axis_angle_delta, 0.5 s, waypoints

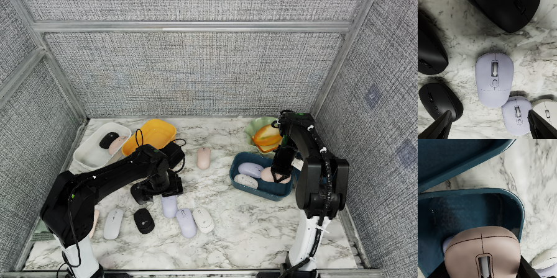R 342 -312 115, -16 7 -99, -91 38 17, 58. L 270 107 81, 0 0 -100, 21 -98 0, 88. Camera -124 -49 880, 64 -1 -77, -1 -100 0

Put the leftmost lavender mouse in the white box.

right position: -0.6 0.2 -3.2; rotation: -0.35 0.93 -0.13 0.4; gripper: 4.2
left position: -0.2 -0.3 -3.6; rotation: 0.55 0.80 -0.24 0.5; gripper: 8.8
